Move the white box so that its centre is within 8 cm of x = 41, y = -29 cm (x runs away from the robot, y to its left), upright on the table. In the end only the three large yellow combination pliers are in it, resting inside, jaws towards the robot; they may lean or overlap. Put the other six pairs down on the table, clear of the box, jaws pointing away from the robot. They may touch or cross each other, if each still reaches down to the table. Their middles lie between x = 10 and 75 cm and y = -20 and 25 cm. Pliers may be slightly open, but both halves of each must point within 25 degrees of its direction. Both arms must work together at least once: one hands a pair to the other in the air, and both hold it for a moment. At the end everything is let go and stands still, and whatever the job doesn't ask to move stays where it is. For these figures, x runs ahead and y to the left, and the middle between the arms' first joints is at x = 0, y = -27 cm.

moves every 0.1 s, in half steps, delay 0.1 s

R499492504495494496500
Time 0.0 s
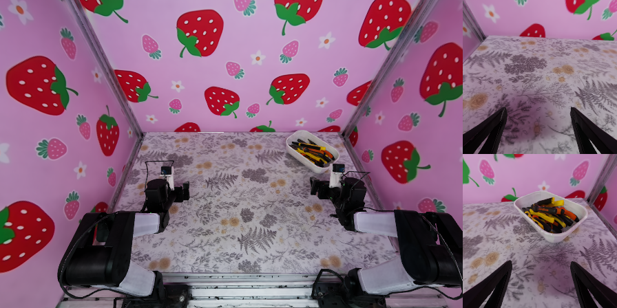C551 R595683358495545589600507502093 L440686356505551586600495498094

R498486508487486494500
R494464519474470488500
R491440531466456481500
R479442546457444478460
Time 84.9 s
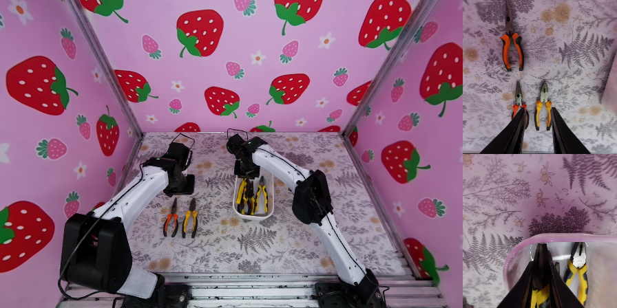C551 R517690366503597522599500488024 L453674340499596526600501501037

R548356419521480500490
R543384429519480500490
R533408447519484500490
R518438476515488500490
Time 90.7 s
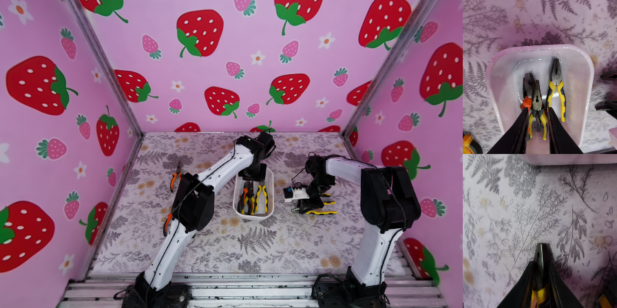C551 R571700331471592474495526596024 L520681357508599514598495482028

R494522467479504506490 L497514491494500500500
R494522465479502506490 L497512491494500500500
R492522464479502506490 L497514491494500500500
R492522464479502506490 L497512491494500500500
R494522467479504506490 L497512491494500500500
R494522467479504506490 L497514491494500500500
R494522465479504506490 L497514491494500500500
R492522466479504506490 L497514491493500502500
R492522464479504506490 L496512492494500500500
R492522466479504506490 L497512491494500500500
R494522465479504506490 L497512491494500500500
R494522465479504506490 L497514491494500500500
R494522465479504506490 L497514491494500500500
R492522464479502506490 L497512491494500500500
R492522466479502506490 L496512492494500500500
R494522467479502506490 L496512492494500500500
R495522467480502504490 L496512492493500502500
R494522467480502504490 L496512492494500500500
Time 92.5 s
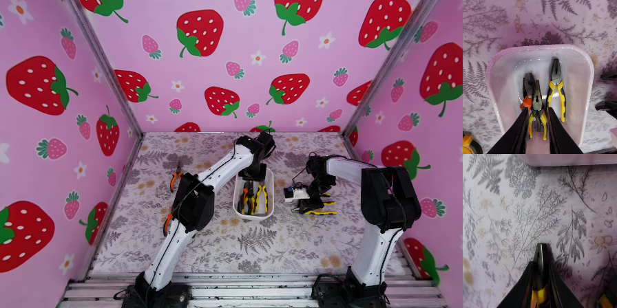C551 R571700331470592473495526596024 L520681357508599514598495482028

R494522467480502502490 L496512492494500500500
R494522467480502502490 L497514491494500500500
R496518472480502502514 L496520492494500500500
R497516476480502502514 L496526492
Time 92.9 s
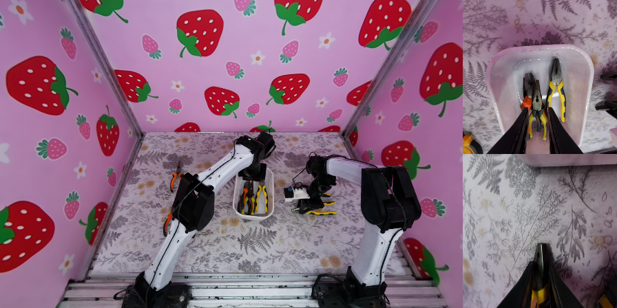C551 R571700331470591473495526596025 L520681357508599514598495482028

R500506487480502502512 L499542491
R502498507484502504500 L498554493496500501500
R505464512487502502500 L502548494
R511430505487502502500 L503536497
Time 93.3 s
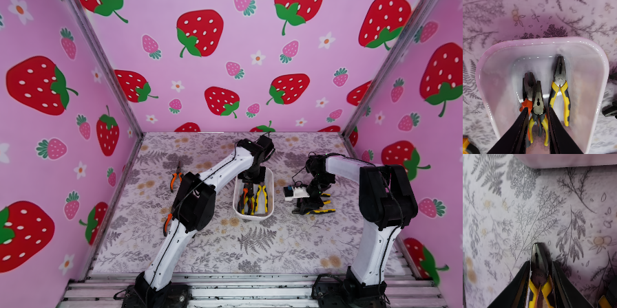C551 R571700332470591471495529596037 L520687356506599512598496482028

R514418496487516500500 L506522500
R514418488488528498500 L505522497
R510432482491548495500 L505526497
R504444489494564492500 L504532495
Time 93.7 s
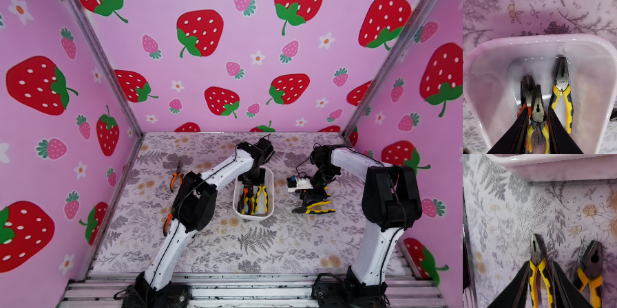C551 R573690336468592475502527596037 L520689356507599513598495482028

R500460492497574491500 L504538495
R501474498499582489500 L502544492
R500480506503586490500 L502546494
R502480513505586489500 L502550494
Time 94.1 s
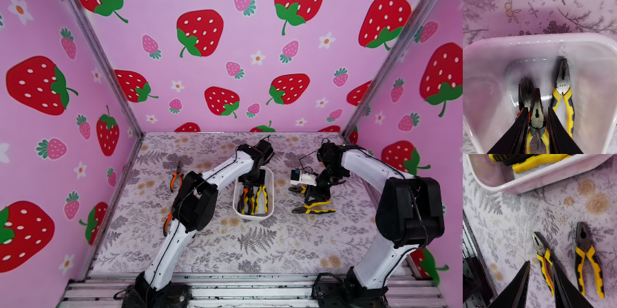C551 R574683335468594489534523591037 L521692357508599514598495482028

R502480520508588488500 L502548494
R502480521508588488500 L500544492
R502482520508588488500 L500534492
R506482521510588488500 L499528491
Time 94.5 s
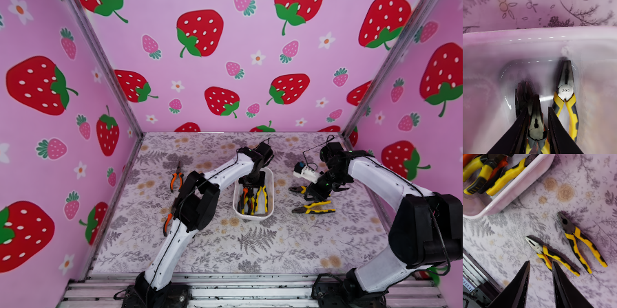C551 R574679337474596507569514571037 L521695357508599514598495482028

R508482521510588488500 L499526489
R508482521512588487500 L497526489
R509484519510578488500 L497526489
R510488516509566492500 L497526489
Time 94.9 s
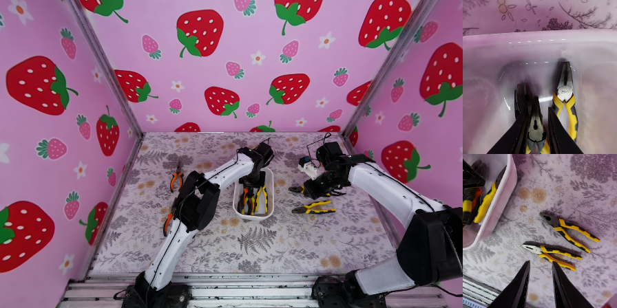C551 R574676339486597520591505540037 L521695357508599515598494482028

R511494512506546495500 L495526488
R510498509503530497500 L497526489
R506498506503516499500 L497524489
R503500505502510501500 L497524489
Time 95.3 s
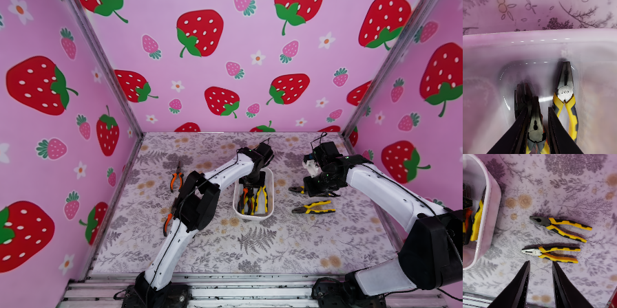C551 R575675340494597524598501521037 L521696357508599515598494482028

R499500504502506501500 L497524489
L497524489
L497524489
L497524489
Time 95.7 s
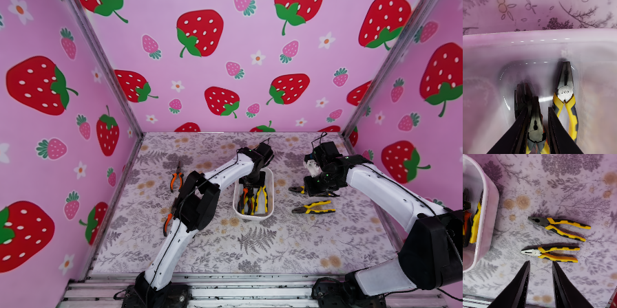C551 R575675340495597525598501518037 L521696357508599515598494482028

L497524489
L495524488
L495522488
L495522488
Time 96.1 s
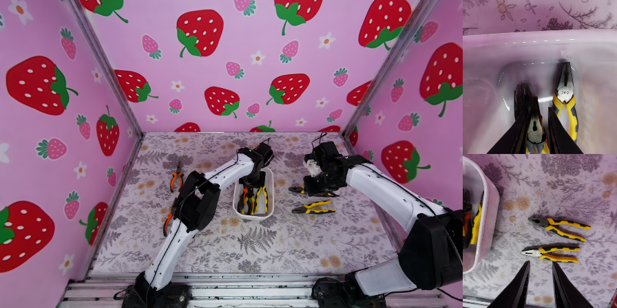C551 R575675340495597525598501518037 L521696358509598515598494482028

L495522488
L493522487495500503472
L493522487495500503472
L495522488495500503483
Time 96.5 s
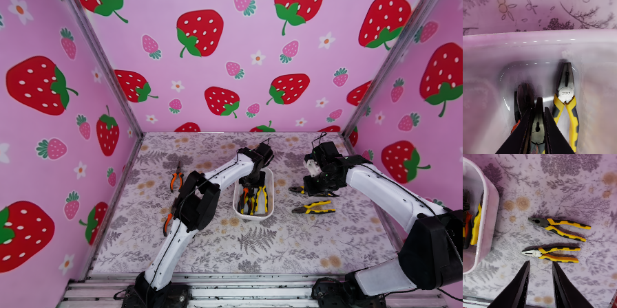C551 R575675340495597525599501517037 L521696358508598515598495482017

L495520488495500503483
L495520488495500503483
L495520488
L496520486
L505510489
L513500491
L523486494
L531472495
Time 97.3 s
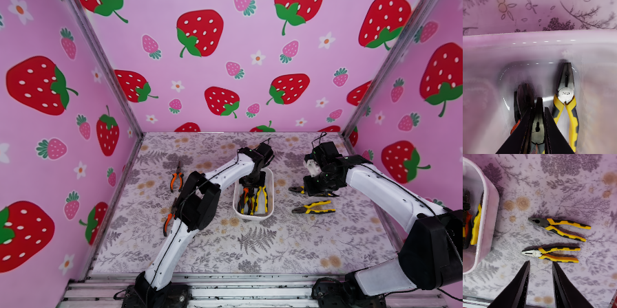C551 R575675340495597525599501517037 L522696358507599514598495482017

L528448496501498498490
L521426494503496499490
L499404489506490502490
L485394489510486503490
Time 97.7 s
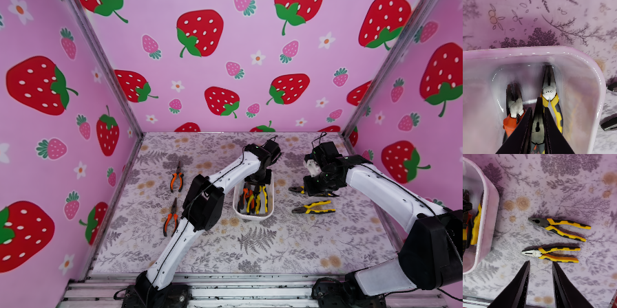C551 R575675340495597525599501517037 L527690358508598516598495482017

L454394473516478509490
L432378462524470510490
L431364466532470506490
L446358485540474498490
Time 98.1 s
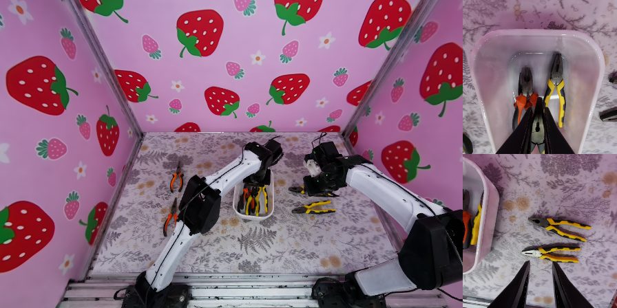C551 R575675340495597525599501517037 L521683352499599517600503491017

L471392506535480494490
L481434513524486497490
L490462514515492498490
L493470510511496497490
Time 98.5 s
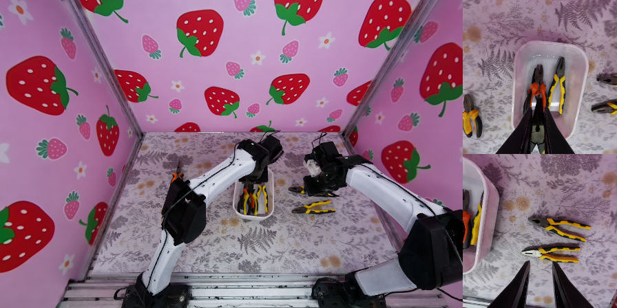C551 R575675340495597525599501517037 L517671350498596529600502500017

L493470508509496497490
L493470508509498497490
L493468508509498497490
L493468508509498499490
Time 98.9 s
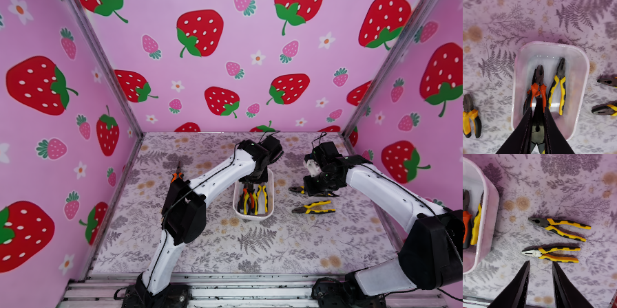C551 R575675340495597525599501517037 L517671350498596529600502500017

L491466508509498499490
L491466508509498499490
L491466508509498499490
L491466508509498499490
L491466508509498499490
L494468506509498499490
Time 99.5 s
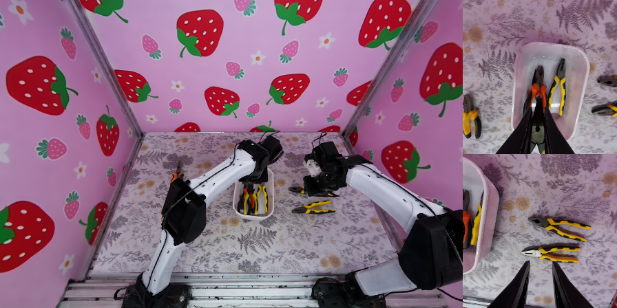C551 R575675340495597525599501517037 L517671350497595530600503500017

L494468505508498496490
L497470503508500496490
L497474503506500495490
L497478501
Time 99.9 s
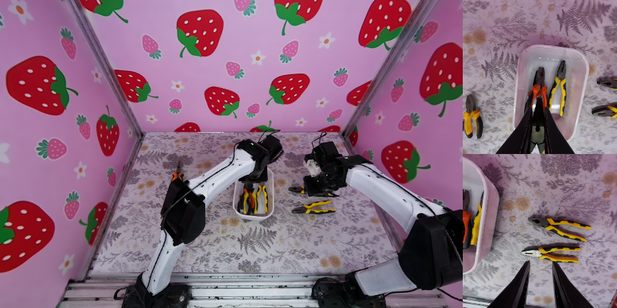C551 R575675340495597525599501517037 L517670351497595531600503501017

L497482501
L497484501
L497484501
L497484501
L497484501
L497484501
L497484501
L482486511503500499490
L468488522502500501490
L434498544500500506490
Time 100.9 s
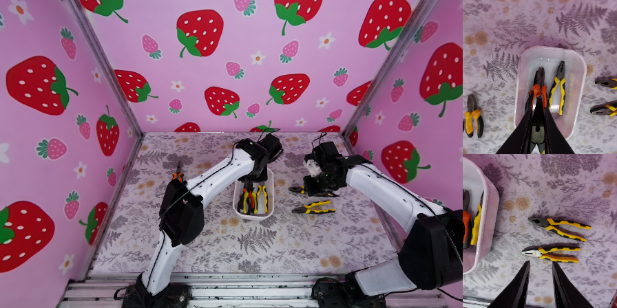C551 R575675340495597525599501517037 L516668351498595532600502501017

L400508565496500511490
L377514579496502513490
L371516579495506515490
L378522575493510517490
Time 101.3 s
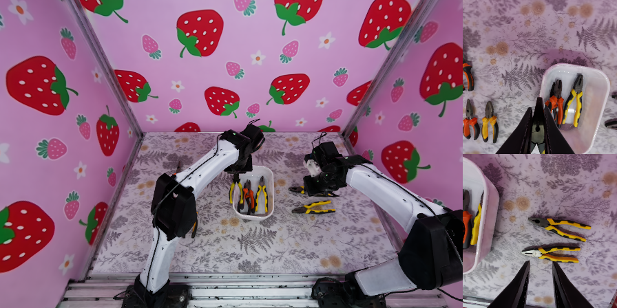C551 R575675340495597525599501517037 L500668361492595532600506506017

L385526573493512517490
L393540574493512517490
L398558573490512518490
L403586569488512519490
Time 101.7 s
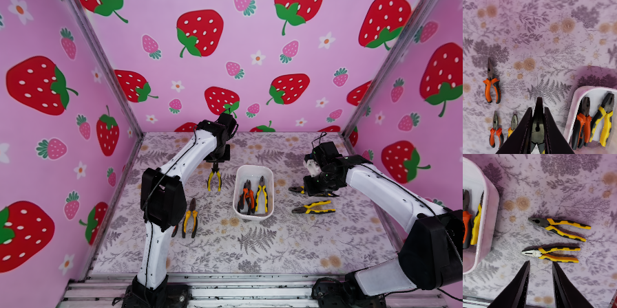C551 R575675340495597525599501517037 L480668373487594531599512506017

L410600568488510517490
L417608566491510514490
L423608566494510513490
L441604555497510510490
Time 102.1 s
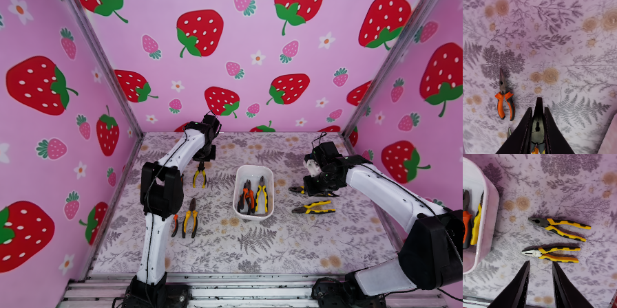C551 R575675340495597525599501517037 L464680382480594526598519505017

L459602544497510510490
L481594528496508505490
L494592513494508505490
L501588504495506503490
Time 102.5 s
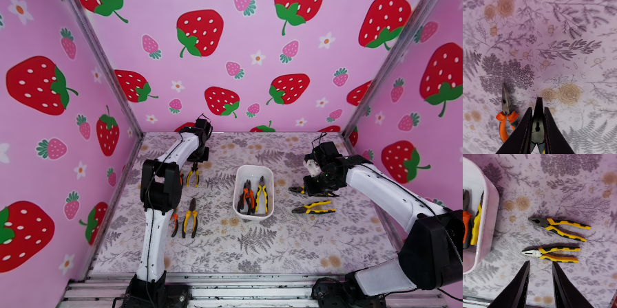C551 R575675340495597525599501517037 L456690389477594527597522504017

L501582503495506503490
L501572503495504503490
L501566503495504503490
L500558500493504502490
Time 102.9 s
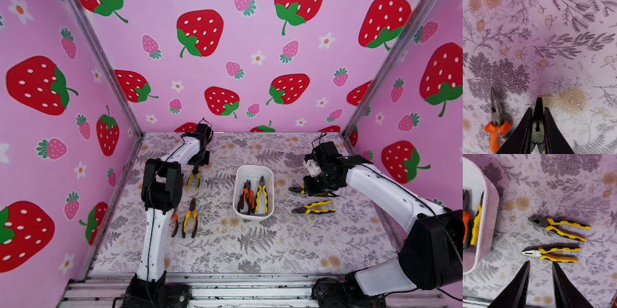C551 R575675340495597525599501517037 L456696389478593528597522503017

L501552498493504502490
L499548496492504504490
L500548494491504503490
L498548493491504503490
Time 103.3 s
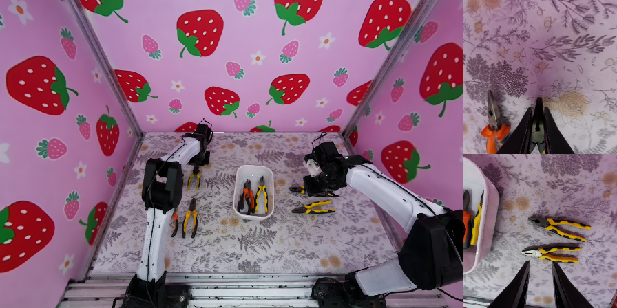C551 R575675340495597525599501517037 L456696390478593529597522504017

L499548491491504503490
L499548491491504503490
L500548492491504503490
L500546494491504503490
L500546494491504503490
L500546494491504503490
L500546494491504503490
L500546494491504503490
L500538494493502502490
L500534494493502502490
